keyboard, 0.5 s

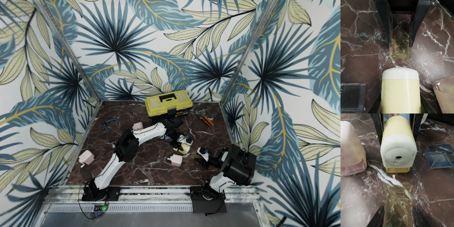R 204 870 314, -74 50 44, 51 -1 86, 40. L 110 831 367, 57 76 -31, -46 -1 -89, 45. Camera 896, 2 79 62, 100 -2 0

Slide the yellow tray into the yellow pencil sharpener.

R> x7 L> d2 f11 x7
